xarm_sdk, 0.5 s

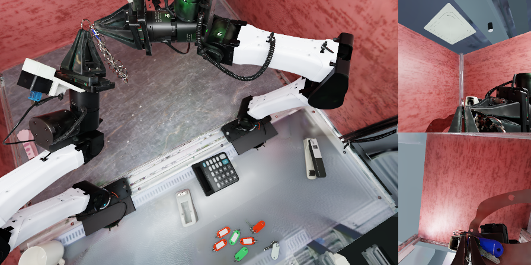R 219 -1 435, 36 92 13, 14 9 -99, 2. L 208 39 436, 48 -56 67, -77 -64 1, 2. Camera -142 -30 714, 27 -12 -95, -47 -88 -2
right.set_servo_cartesian([219.5, -0.5, 434.9, -82.4, -5.6, -22.3])
right.set_gripper_position(16)
left.set_servo_cartesian([208.4, 38.9, 435.9, 0.6, -47.5, 129.4])
left.set_gripper_position(17)

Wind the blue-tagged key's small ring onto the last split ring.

right.set_gripper_position(0)
left.set_servo_cartesian([208.4, 38.9, 435.9, 0.6, -47.6, 129.4])
left.set_gripper_position(0)
